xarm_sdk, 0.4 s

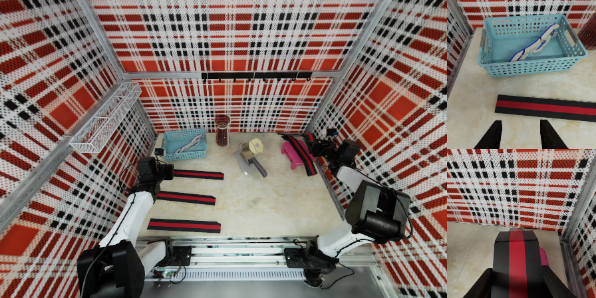R 494 -412 215, 94 22 -26, 21 -98 -6, 50. L 360 349 167, 81 1 -59, 2 -100 1, 40. Camera -43 58 798, 64 1 -77, 1 -100 0
right.set_servo_cartesian([493.7, -411.8, 214.8, -166.9, -74.4, -0.4])
right.set_gripper_position(484)
left.set_servo_cartesian([360.4, 349.2, 166.9, 179.4, -54.1, 1.4])
left.set_gripper_position(385)

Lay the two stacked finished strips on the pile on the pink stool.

right.set_servo_cartesian([456.7, -418.1, 195.9, -176.7, -75.2, 10.1])
right.set_gripper_position(348)
left.set_servo_cartesian([360.4, 349.3, 167.0, 179.4, -54.1, 1.4])
left.set_gripper_position(390)
